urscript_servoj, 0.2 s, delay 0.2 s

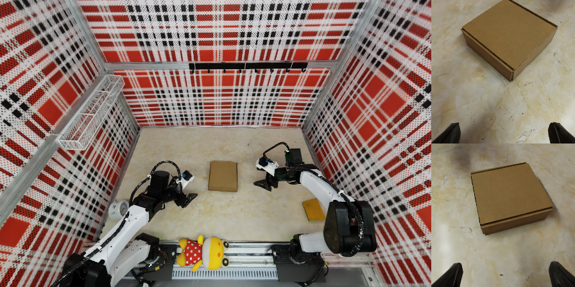R joints 3 83 51 -34 -49 -58, 301 -166 137, 25 76 -59, 95 -32 -1, 78. L joints -16 55 28 -18 26 23, 244 155 122, 49 -60 -63, -77 -64 0, 79. Camera -108 27 882, 63 1 -77, 0 -100 -1
servoj([0.0461, 1.4462, 0.8961, -0.6013, -0.8618, -1.0154]) # right
rq_move(34) # right
servoj([-0.2845, 0.9537, 0.4937, -0.3103, 0.4460, 0.3970]) # left
rq_move(33) # left

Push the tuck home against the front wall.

halt
